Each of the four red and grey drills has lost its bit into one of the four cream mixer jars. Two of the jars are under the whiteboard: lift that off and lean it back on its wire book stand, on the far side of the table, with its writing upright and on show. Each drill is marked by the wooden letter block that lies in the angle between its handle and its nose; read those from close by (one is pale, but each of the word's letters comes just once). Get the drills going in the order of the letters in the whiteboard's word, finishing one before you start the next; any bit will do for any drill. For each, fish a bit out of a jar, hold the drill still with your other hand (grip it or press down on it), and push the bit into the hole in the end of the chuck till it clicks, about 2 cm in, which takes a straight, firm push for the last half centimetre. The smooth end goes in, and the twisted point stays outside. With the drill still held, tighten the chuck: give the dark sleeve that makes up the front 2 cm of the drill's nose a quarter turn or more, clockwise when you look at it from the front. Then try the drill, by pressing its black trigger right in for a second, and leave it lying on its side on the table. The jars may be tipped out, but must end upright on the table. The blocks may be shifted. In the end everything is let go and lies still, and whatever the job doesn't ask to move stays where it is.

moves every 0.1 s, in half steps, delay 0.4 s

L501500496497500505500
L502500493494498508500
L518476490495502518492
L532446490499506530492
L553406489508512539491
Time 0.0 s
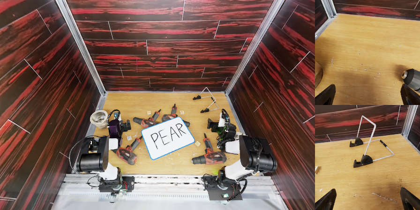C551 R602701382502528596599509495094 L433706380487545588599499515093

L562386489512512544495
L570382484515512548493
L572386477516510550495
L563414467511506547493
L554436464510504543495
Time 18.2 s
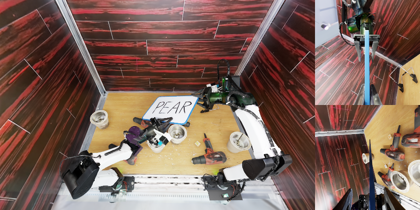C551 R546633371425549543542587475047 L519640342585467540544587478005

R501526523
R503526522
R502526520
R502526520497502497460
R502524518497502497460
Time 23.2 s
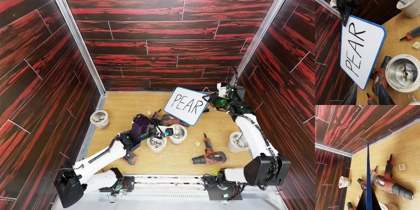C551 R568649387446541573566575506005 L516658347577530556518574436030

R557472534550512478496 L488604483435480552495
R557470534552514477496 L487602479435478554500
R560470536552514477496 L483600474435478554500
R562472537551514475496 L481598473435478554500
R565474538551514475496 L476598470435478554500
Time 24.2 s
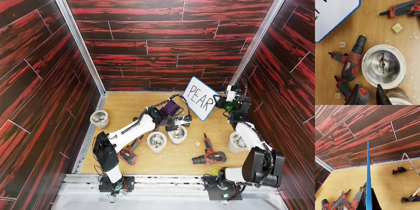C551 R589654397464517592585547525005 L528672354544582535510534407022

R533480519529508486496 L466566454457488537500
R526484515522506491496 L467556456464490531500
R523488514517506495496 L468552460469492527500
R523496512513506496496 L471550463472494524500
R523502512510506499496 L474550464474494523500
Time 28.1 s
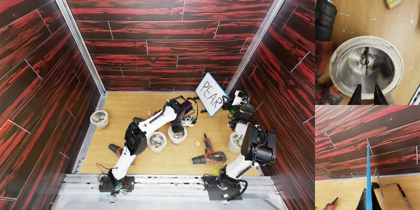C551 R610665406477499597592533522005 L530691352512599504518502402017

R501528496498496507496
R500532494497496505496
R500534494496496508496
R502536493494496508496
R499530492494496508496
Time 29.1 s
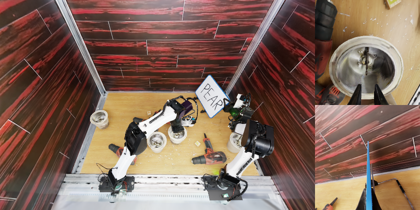C551 R616674408477497597588542522005 L530691352512599504518502402017

R503524497494498508496
R498516494495498506496
R498512494
R498512494
R498512494
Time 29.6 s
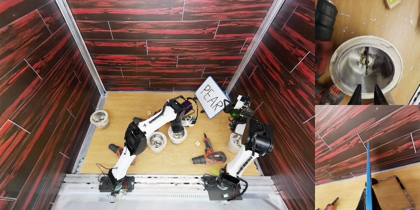C551 R617677408477498597586547521005 L530690352512599504518502402017

R498514494
R498514494
R496514495
R496512495
R497510497
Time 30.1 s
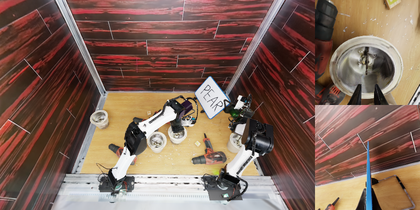C551 R618677408477498597585548521005 L530690352512599504518502402017

R497508499
R499504498
hold
hold
hold
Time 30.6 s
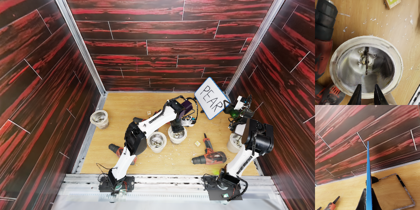C551 R617678407476499597585549521005 L530690352512599504518502402017

hold
R500498500500500500530
R500496500500500500530
R500498500500500500521
R501510502494500502500
R499514496492498502500
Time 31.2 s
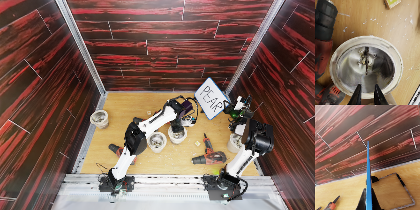C551 R617678407476499597584549521009 L530690352512599504518502402017

R499516492490498503500
R503518470490496503500
R506520448490496503500
R510524425488494502500
R511522417488494502500
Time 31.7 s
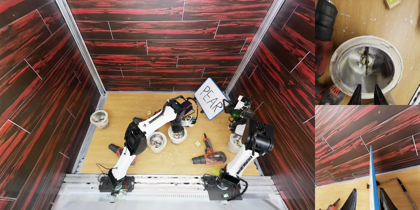C551 R617675407476494597585547524034 L530690352512599504518502402017

R502520441488494502500
R493534444482490497505
R487550439477486493505
R474566433468480485507
R471572434464476478500
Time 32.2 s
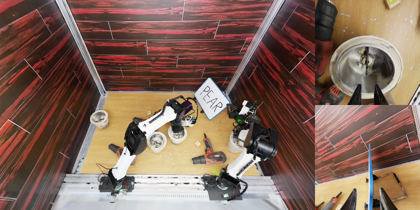C551 R621676395476495597586546523034 L530690352512599504518502402017

R455574443462468474506
R444580444462464472500
R439582446460462473506
R437574447462462472505
R434566443466460471506
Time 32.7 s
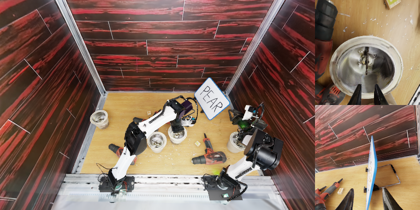C551 R620677384470504595589537527043 L530690352512599504518502402017

R430564438466458471500
R428562433464456474506
R426558431462454474500
R428552426462454474506
R431550421460456475500
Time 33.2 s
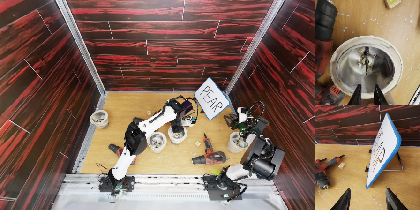C551 R614684378458525587590518539052 L530690352512599504518502402017

R435548416461454477505
R438546411459454477500
R444542409457454478505
R445542406456452480500
R450540403455452483505
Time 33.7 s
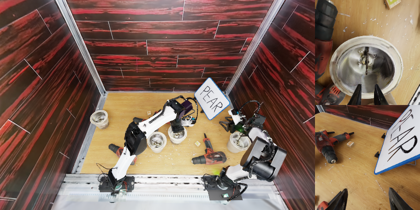C551 R606689371448546572582503558061 L530690352512599504518502402017

R451536400453452484500
R455530399453452484505
R456524396453450484500
R462522395451450486506
R465520391450450487500
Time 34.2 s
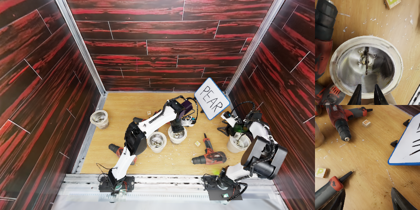C551 R602693363445565552565494575068 L530690352512599504518502402017

R469516388450450487505
R470512386450450487500
R474510385450450487505
R478508385448450487500
R484508383448450487505
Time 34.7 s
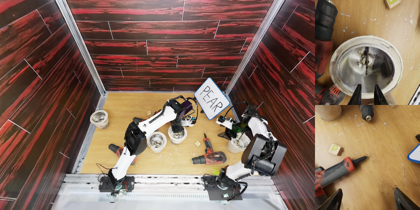C551 R601696356449580531546494589076 L530690352512599504518502402017

R488506382447450485500
R492506383448452487500
R495506384448454489500
R493504393450464495500
R490504396451468499500
